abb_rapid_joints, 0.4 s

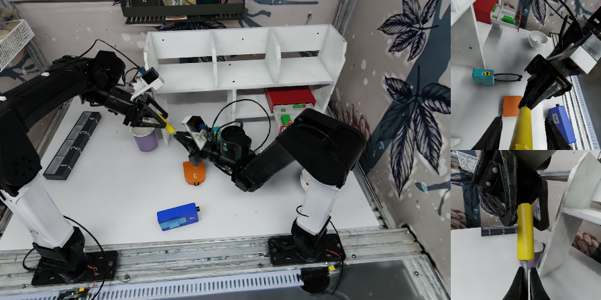R joints 45 95 29 68 -12 -9, 283 27 188, 55 84 3, 82 -54 17, 4. L joints -17 99 89 -66 57 53, 301 66 239, -11 -84 -54, -96 -6 29, 44. Camera -227 -69 712, 65 -5 -76, -8 -100 -1
T_ROB_R: MoveAbsJ [45.4,95.0,28.7,67.7,-11.9,-8.7], vmax, fine, tool0;
T_ROB_R: g_MoveTo 4.3;
T_ROB_L: MoveAbsJ [-16.8,98.5,89.4,-65.7,56.8,53.4], vmax, fine, tool0;
T_ROB_L: g_MoveTo 44.1;

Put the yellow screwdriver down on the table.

T_ROB_R: MoveAbsJ [45.2,95.2,29.2,67.1,-12.3,-8.7], vmax, fine, tool0;
T_ROB_R: g_MoveTo 0.0;
T_ROB_L: MoveAbsJ [-12.4,98.1,90.9,-76.0,56.2,62.2], vmax, fine, tool0;
T_ROB_L: g_MoveTo 56.0;
